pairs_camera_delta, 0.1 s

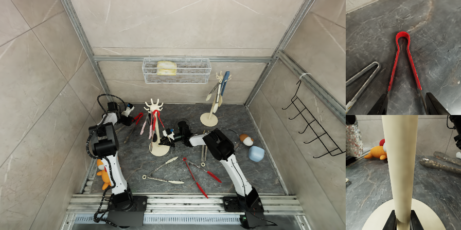R -85 182 924, -96 27 -6, -25 -74 62, 17. L -309 35 1035, 32 9 94, 86 38 -33, 49. Camera 885, 1 -64 -77

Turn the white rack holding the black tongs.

R: position x=+0 y=-1 z=+1 rotation rx=-0.6 ry=+7.1 rz=+7.7 grip=-17 | L: position x=+0 y=+0 z=+0 rotation rx=+0.0 ry=+0.1 rz=+0.0 grip=+1
